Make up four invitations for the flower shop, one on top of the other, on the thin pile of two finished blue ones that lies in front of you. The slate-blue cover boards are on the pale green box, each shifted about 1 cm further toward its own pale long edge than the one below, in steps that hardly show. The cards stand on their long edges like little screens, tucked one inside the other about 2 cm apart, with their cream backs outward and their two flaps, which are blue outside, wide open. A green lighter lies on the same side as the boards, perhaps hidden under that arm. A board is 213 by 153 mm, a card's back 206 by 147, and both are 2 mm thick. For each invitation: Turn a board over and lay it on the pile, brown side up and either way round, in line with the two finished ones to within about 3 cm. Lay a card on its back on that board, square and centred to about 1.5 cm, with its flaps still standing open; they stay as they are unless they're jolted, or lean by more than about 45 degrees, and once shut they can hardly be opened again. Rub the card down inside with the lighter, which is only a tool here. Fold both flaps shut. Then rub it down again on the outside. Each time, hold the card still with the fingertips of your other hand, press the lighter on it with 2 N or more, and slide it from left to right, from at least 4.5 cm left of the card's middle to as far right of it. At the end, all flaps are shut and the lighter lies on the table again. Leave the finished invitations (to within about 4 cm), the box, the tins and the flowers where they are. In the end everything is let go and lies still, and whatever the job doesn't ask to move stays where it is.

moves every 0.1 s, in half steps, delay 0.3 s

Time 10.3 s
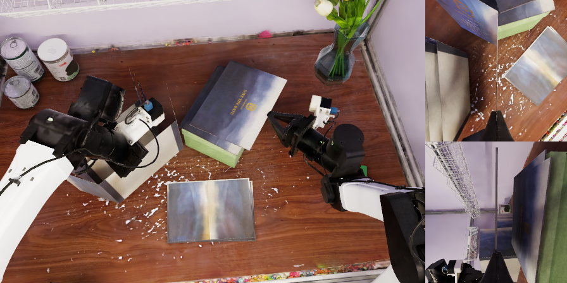C564 R525674351425507566505600495001 L455669322525593527570502429002

L492518496498496506500
L492518496498496506500
L494514498
L498506502
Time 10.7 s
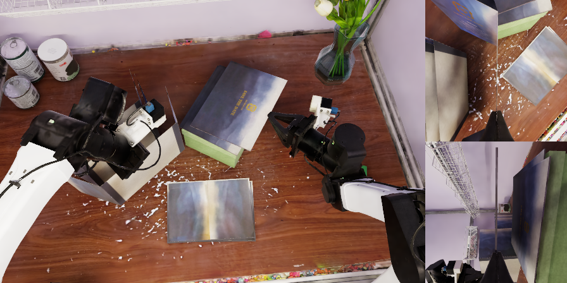C564 R525675351425507565505600494001 L455669321524593526570502429002

hold
L502500504
hold
hold
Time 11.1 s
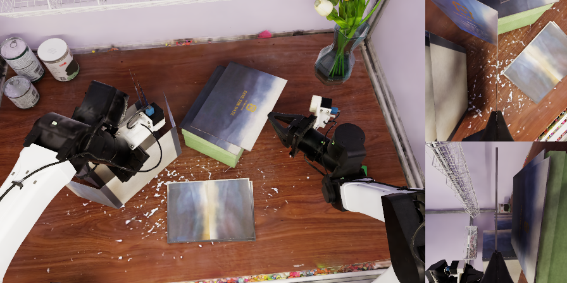C564 R525675351425508565505600495001 L454671320522594525571502430002

hold
hold
hold
hold
